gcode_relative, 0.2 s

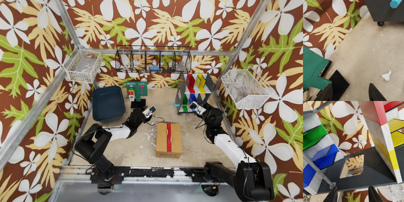R 383 -297 227, 98 -4 -19, 16 -44 89, 40. L 389 65 144, 83 -45 -32, -55 -63 -54, 47. Camera -130 44 880, 63 0 -77, 1 -100 1

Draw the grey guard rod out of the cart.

T1 G91 G1 X3.2 Y2.3 Z12.2 A-5.7 B-0.1 C1.9 S39.0
T2 G91 G1 X3.2 Y-22.1 Z0.8 A3.3 B-0.7 C-4.8 S40.7
